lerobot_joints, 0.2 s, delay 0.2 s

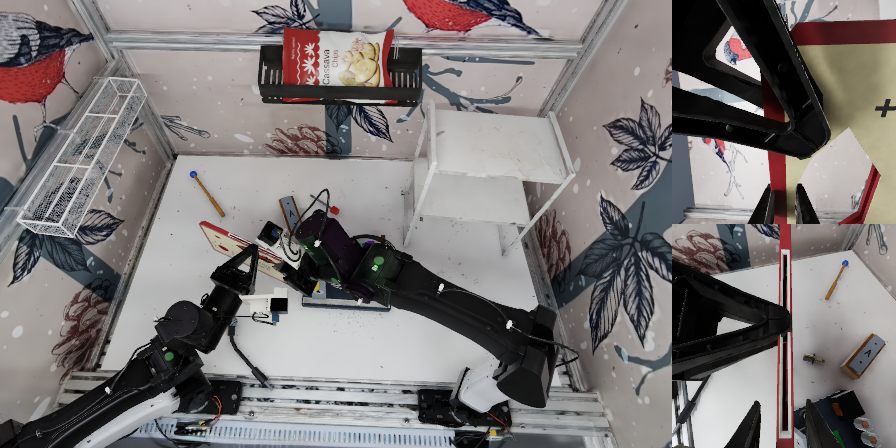R joints 62 89 86 -34 -1 -9, 218 100 278, 34 71 -62, 93 -37 9, 29. L joints -47 27 18 18 -25 101, 231 159 290, 92 -37 11, 15 9 -98, 14. Camera -108 -19 932, 54 2 -84, 4 -100 0
{"right_j1.pos": 61.5, "right_j2.pos": 89.4, "right_j3.pos": 85.7, "right_j4.pos": -33.5, "right_j5.pos": -1.2, "right_j6.pos": -9.1, "right_grip.pos": 31, "left_j1.pos": -47.4, "left_j2.pos": 27.5, "left_j3.pos": 17.6, "left_j4.pos": 18.0, "left_j5.pos": -24.7, "left_j6.pos": 101.0, "left_grip.pos": 15}

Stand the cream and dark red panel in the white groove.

{"right_j1.pos": 61.3, "right_j2.pos": 89.5, "right_j3.pos": 85.4, "right_j4.pos": -32.2, "right_j5.pos": -1.6, "right_j6.pos": -9.1, "right_grip.pos": 32, "left_j1.pos": -47.4, "left_j2.pos": 27.5, "left_j3.pos": 17.6, "left_j4.pos": 18.0, "left_j5.pos": -24.7, "left_j6.pos": 101.0, "left_grip.pos": 0}
